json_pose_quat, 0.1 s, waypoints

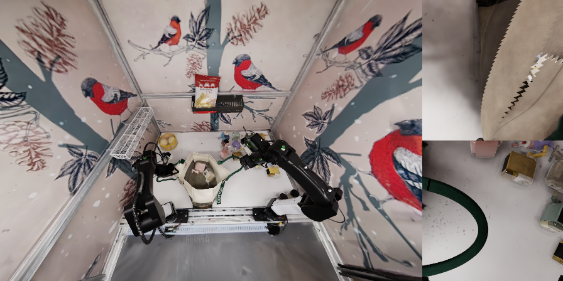R 226 -156 301, 42 9 -90, 44 -89 12, 90. L 221 281 175, 25 -54 -80, -5 -84 54, 10. Camera -120 59 884, 65 -1 -76, -2 -100 0
{"right": {"position": [0.226, -0.156, 0.301], "rotation": [0.007, 0.946, 0.235, 0.222], "gripper": 0.090}, "left": {"position": [0.221, 0.281, 0.175], "rotation": [0.284, 0.950, 0.015, 0.130], "gripper": 0.010}}

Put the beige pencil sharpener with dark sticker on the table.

{"right": {"position": [0.218, -0.108, 0.306], "rotation": [0.021, 0.932, 0.264, 0.247], "gripper": 0.092}, "left": {"rotation": [0.282, 0.950, 0.010, 0.131], "gripper": 0.005}}
